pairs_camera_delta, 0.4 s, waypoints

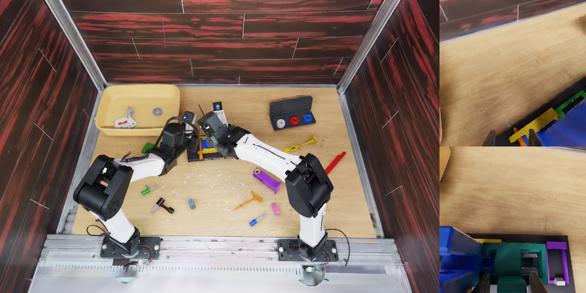R 0 -58 983, -5 -27 96, 99 -12 2, 34. L -99 -63 1035, 37 -48 80, 91 37 -20, 28. Camera 981, -1 -49 -87

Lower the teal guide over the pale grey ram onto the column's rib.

R: position x=+9 y=+11 z=-33 rotation rx=-1.6 ry=+0.0 rz=-1.2 grip=+1 | L: position x=+0 y=+0 z=+0 rotation rx=+0.1 ry=+0.0 rz=+0.0 grip=+1
